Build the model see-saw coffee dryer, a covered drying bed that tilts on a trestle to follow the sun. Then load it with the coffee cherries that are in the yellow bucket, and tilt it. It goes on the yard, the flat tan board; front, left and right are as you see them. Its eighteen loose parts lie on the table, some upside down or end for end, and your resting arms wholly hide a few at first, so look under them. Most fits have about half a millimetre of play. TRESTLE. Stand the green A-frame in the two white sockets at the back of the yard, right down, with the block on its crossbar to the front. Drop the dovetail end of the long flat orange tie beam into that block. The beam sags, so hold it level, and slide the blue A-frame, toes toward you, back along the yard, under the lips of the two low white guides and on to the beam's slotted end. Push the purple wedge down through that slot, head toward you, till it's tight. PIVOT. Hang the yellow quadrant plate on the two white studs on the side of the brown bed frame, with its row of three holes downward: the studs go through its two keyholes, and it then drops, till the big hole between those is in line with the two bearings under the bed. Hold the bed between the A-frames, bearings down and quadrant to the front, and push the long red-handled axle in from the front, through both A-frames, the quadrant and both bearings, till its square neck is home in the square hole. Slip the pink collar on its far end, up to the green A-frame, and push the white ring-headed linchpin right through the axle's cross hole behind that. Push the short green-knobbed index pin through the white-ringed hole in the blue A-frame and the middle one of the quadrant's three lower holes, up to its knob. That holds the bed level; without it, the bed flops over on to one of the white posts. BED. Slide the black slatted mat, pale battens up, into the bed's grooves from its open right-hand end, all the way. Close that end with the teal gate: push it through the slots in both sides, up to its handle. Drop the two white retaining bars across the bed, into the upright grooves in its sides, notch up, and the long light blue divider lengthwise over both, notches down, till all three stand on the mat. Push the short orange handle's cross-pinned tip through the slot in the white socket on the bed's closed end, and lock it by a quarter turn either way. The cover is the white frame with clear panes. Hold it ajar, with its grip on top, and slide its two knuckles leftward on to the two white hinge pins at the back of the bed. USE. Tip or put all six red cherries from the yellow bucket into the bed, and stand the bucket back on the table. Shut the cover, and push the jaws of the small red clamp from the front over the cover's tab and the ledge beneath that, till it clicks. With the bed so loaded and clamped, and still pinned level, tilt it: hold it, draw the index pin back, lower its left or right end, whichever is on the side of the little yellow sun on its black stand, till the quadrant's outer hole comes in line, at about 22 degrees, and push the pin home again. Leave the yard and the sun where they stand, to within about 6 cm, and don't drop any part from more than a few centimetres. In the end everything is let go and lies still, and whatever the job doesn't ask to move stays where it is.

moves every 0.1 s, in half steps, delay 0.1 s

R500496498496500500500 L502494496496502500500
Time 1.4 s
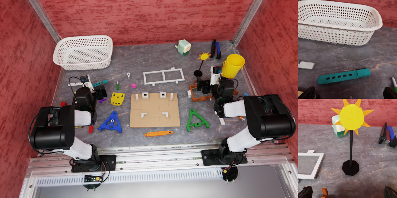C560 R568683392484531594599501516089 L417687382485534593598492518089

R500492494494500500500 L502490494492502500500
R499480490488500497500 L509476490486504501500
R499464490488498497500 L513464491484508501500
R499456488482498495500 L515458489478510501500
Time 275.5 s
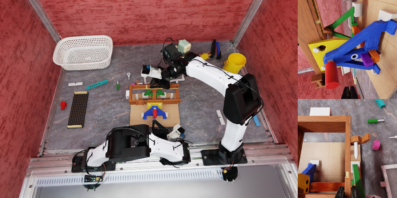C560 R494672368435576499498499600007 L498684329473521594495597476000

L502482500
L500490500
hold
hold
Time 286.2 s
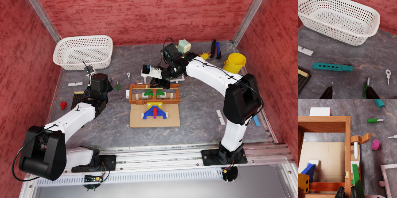C560 R494672369435576500498499600007 L430674379472547584591485539043

L547556521503526510500
L539538516506522508500
L537536514506520506500
L537532514506520506500
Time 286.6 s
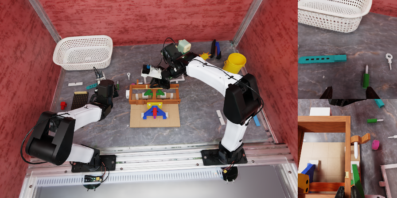C560 R494672369435576500498499600007 L436686380479549584595492529043

L539538512504520506500
L536540508502520506500
L523520509506514502500
L521514511506512500500
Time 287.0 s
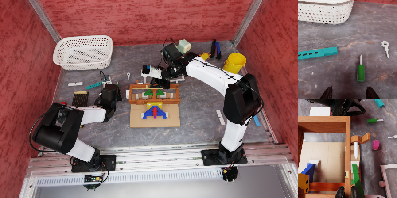C560 R494672369435576500498499600007 L441694380484551585598497520043

L521512511506510500500
L521516509504510500500
L517520509502510502500
L513516511504508500500
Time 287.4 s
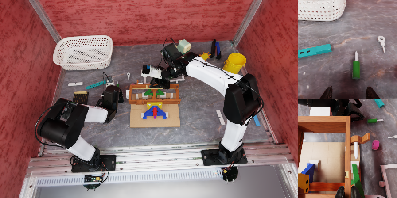C560 R494672369435576500498499600007 L443697380487551585599499515043

L513512511504508500500
L511508511504506498500
L509506513504506498500
L507508516
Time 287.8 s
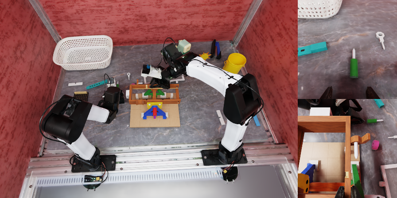C560 R494672369435576500498499600007 L444700381489551585599500513043

L505508514
L505502514
L505494514506502498500
L505492512506500498500
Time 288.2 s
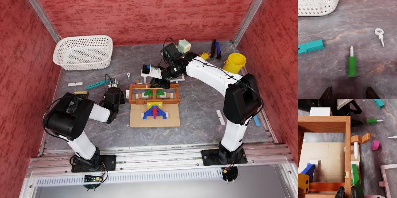C560 R494672369435576500498499600007 L445702381490552585599501511043

L503494512
L501494512
L501494512
L501492510
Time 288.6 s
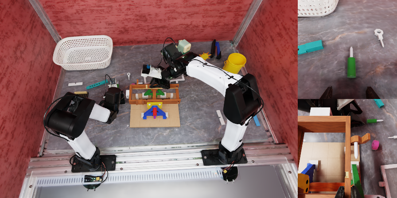C560 R494672369435576500498499600007 L445702381490551585599501511043

L504492508
L502496504
hold
hold
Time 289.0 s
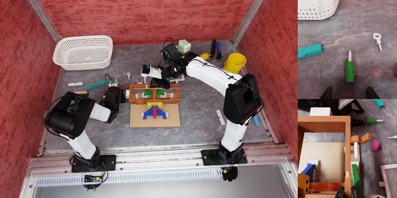C560 R494672369435576500498499600007 L445701383491549586599500511043

hold
L497510512
L499518522498500498500
L499518522
L499514522
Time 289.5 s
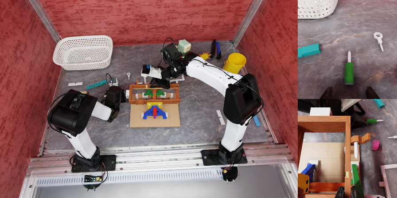C560 R494672369435576500498499600007 L445703384490550586599500511043

L499508520
L501506520
L499506518
L499506516
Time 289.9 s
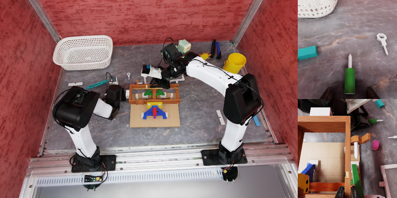C560 R494672369435576500498499600007 L445705388490550586599499512043

L499506512
L499506510
L502506508
L502504506
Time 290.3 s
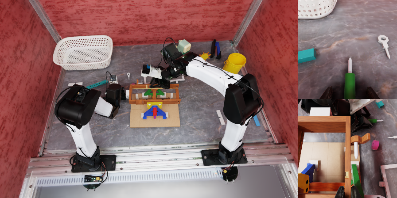C560 R494672369435576500498499600007 L445706390490550586599499512043

L500504502
L500504498
L500502498
L500502496
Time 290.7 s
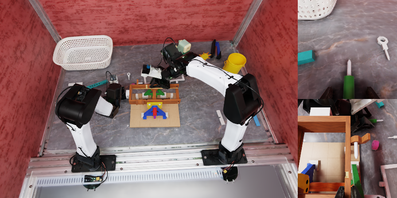C560 R494672369435576500498499600007 L445706390491550586599499511043

L500502496
L500502496
L500502496
L500502496500502502460
L500502496500502502460
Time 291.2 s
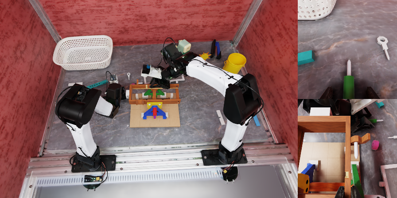C560 R494671369435576500498499600007 L445706390491550586599499511032

L498502496500500500478
L498506494498500500487
L498506496498500500487
L498504498498500500487
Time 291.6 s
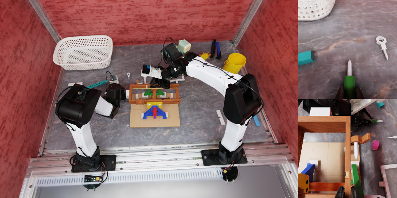C560 R494671369435576500498499600007 L445705390492549587600499510013

L498504498
L498504498
L498504498
L498504498
L498504496
L498504496
L498504496
L500504498
L498504498
L498504498
L500502498
L500504498
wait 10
L498496498
L498488498
L498482498
L500476500
L500468502
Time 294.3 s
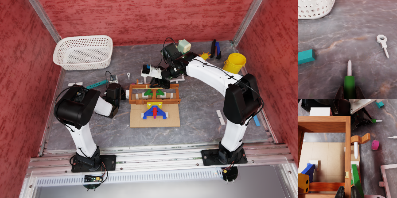C560 R494671369435576500498498600007 L445705390492551586600499510013

L502462506
L503452510508500496490
L505442516512500497490
L505432520516500495490
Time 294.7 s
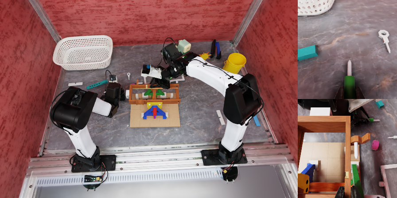C560 R494671369435576500498498600007 L444705387491555583600501510013

L506422526520500495490
L506406532524500495490
L506396536526500496490
L506386536528498498490
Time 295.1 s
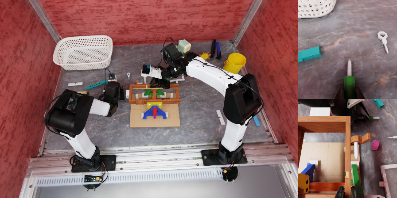C560 R494671369435576500498498600007 L444701386491556582599502510013

L504382536528498500490
L500380532528498502490
L498378530530498504490
L496378526530496504490
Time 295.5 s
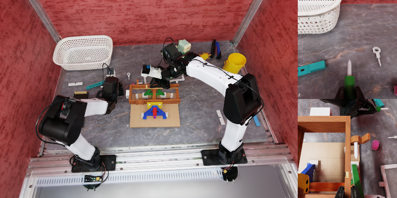C560 R494671369435576500498498600007 L444691388490551585599502510013

L496376526530496504490
L497374524530494504490
L495372522530494506490
L493370518532494506490
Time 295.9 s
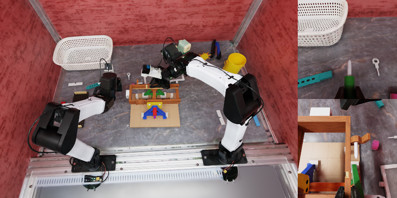C560 R494671369435576500498498600007 L443680389487546588599505512013

L493370514532494506490
L493362510532494506490
L494354508534494508490
L492336500536492508490
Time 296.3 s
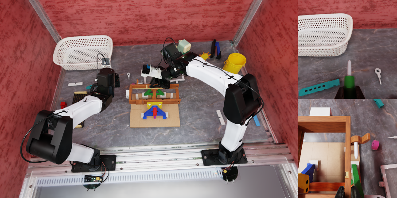C560 R494671369435576500498498600007 L441669390483540590598509515013

L488324491537490510490
L492356494532492506490
L489354485532490506490
L487352475530490508490
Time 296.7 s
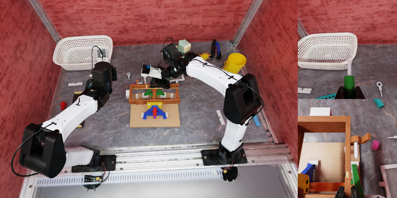C560 R494671369435576500498498600007 L439651388478530593597512519013

L486332461532488508490
L490352469532490502490
L486352463532488502490
L487364455526488502490
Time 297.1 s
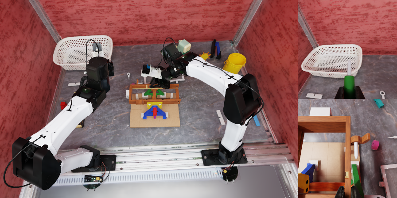C560 R494671369435576500498498600007 L438635383473521594596515524013

L489352443526488502490
L490338429528488498490
L489340419528488494490
L495366420523490491490
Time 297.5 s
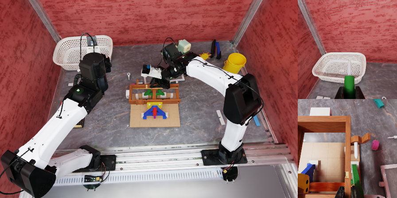C560 R494671369435576500498498600007 L438619376470514594595516528013

L501390422517492487490
L516420431511496485490
L526438437509500481490
L537460448505504478490
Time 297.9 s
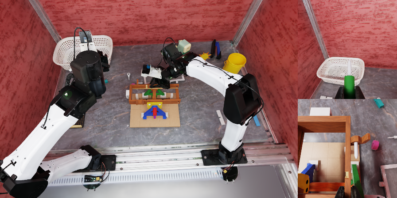C560 R494671369435576500498498600007 L440606366470511595595513529013

L545474455504506474490
L556488463502506474490
L560500473502506474490
L549502481501504478490
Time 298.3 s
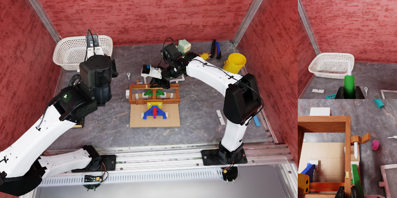C560 R494671369435576500498498600007 L452606359478517596598508521013

L537498484503502478490
L529488486505500478490
L525482487507500478490
L521480491509498479490
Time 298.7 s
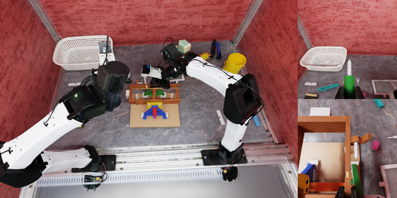C560 R494671369435576500498498600007 L460611357483523596598507516013

L516478493509498481490
L514474495509498481490
L512472495509498481490
L512472495509498481490
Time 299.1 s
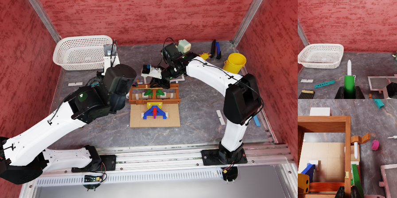C560 R494671369435576500498498600007 L463614356485525596599505515013

L514472495511498483490
L512472497511498483490
L506468498511498483490
L502466500511498485490
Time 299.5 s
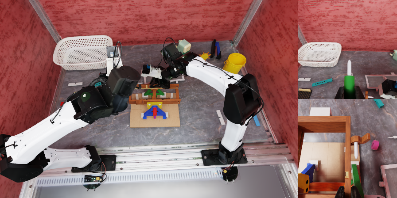C560 R494671369435576500498498600007 L465615355486526595599504513013

L500466500511498485490
L500466500511498485490
L500466500511498485490
L500466500511498485490
L500470500509498486490
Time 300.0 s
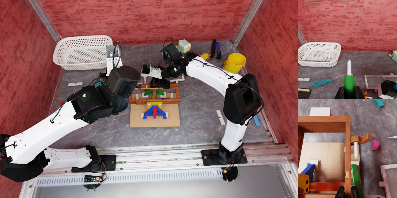C560 R494671369435576500498498600007 L466614355486525596599502514013

L500480500507498490490
L498490498504498496490
hold
hold
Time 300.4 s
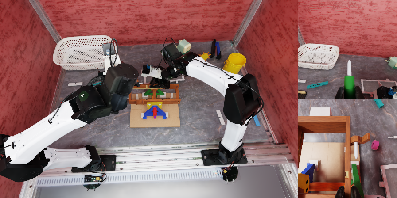C560 R494671369435576500498498600007 L466610355486522596599496515013

hold
L500504500
L500506500
L500506500
L500506500
L500506500
L500506500
L500506500
L500506500
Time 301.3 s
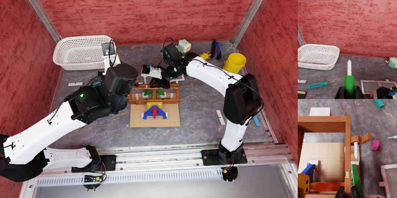C560 R494671369435576500498498600007 L465610355486522597599496515013

hold
hold
hold
hold
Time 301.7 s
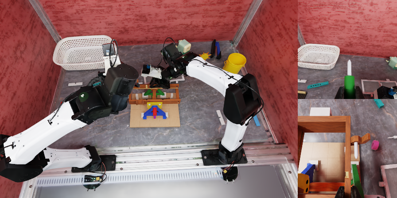C560 R494671369435576500498498600007 L465610355486522597599496515013

L524516493496504498490
L549534487492508496490
L563544482490510495490
L569558482488510499490
L565560480488508497490
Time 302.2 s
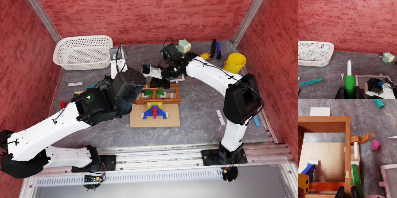C560 R494671369435576500498498600007 L473614352492525596599495509013

L545546483490504497490
L545552481490504499490
L547558479490504499490
L537548482492502502490
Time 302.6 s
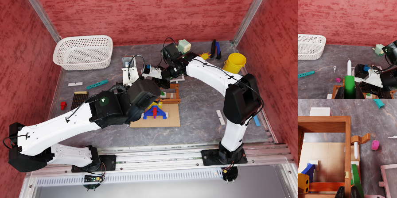C560 R494671369435576500498498600007 L482621349498530595600493505013

L537554480492502504490
L537556478492502502490
L544564473492502504490
L544570471492502504490
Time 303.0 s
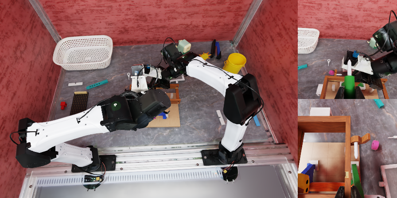C560 R494671369435576500498498600007 L489628345502534594600492501013

L538566472492500506490
L532562474492500504490
L523552477494500504490
L519548479496500504490
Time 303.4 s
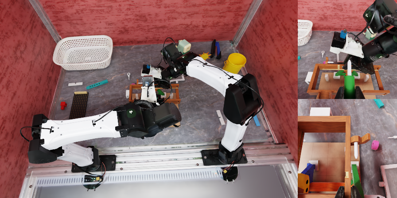C560 R494671369435576500498498600007 L496637340504538593600492499013

L515548481496500506490
L517548481496500506490
L515548481496498508490
L515548481496498508490
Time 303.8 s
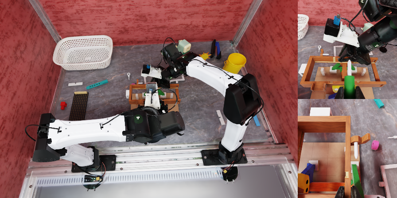C560 R494671369435576500498498600007 L499643337506540592600491497013

L513552479496500508490
L511554477496500508490
L514568469493500510490
L518580463491500510490
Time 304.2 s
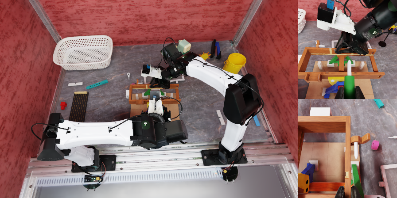C560 R494671369435576500498498600007 L501648334507541591600491497013

L512570471493500510490
L504574470493498510490
L502578468494498508490
L504572470493498510490
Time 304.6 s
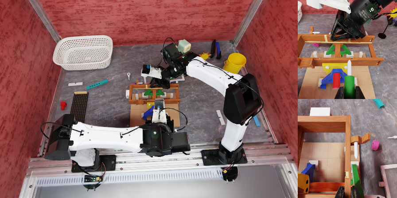C560 R494671369435576500498498600007 L505658328507544590600492496013

L498582470493498512490
L494582472493496510490
L488584473493496512490
L487582475493496512490
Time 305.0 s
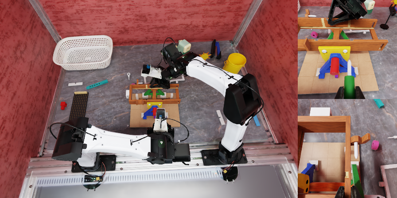C560 R494671369435576500498498600007 L506669323506546589600495496013

L485574483493496510490
L483568487496496508490
L480566493496494508490
L480566497496494508490
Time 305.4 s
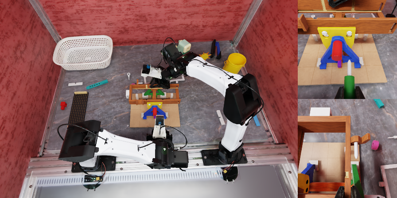C560 R494671369435576500498498600007 L504679321504548588600497497013

L478562507496494508490
L475558515496492508490
L479546521496494508490
L482536525498494508490
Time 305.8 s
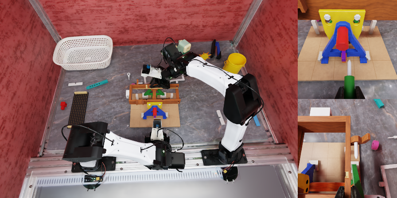C560 R494671369435576500498498600007 L501687321502549587600498499013

L486526525498496508490
L489520521498496508490
L491516519497498510490
L491514519497500510490
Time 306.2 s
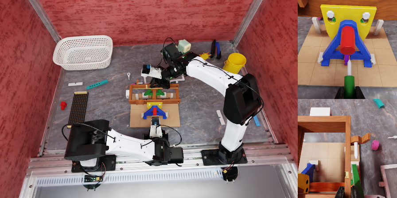C560 R494671369435576500498498600007 L500689325500549587600496502013

L491514519497500510490
L491512519497500510490
L493508520497500510490
L493506520497502510490
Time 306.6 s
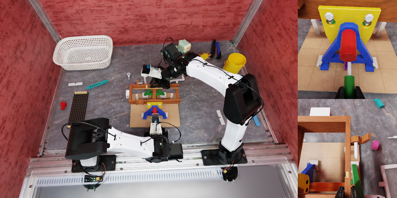C560 R494671369435576500498498600007 L500690328499549587600497503013

L491506514498502508490
L492504508498502508490
L494502502498500506490
L494500502
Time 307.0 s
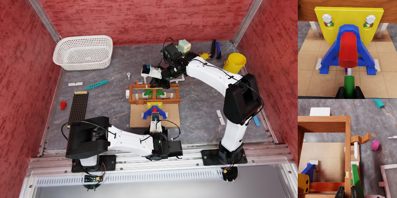C560 R494671369435576500498498600007 L500691330499549587600498502013

L494500502
L494500502
L494500502
L494498502
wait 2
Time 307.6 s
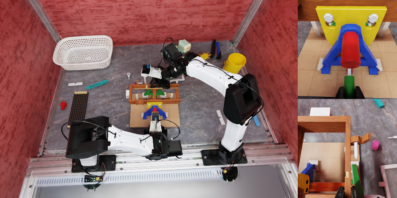C560 R494671369435576500498498600007 L499691330497550587600500503013

L502496500
L504496500
hold
hold
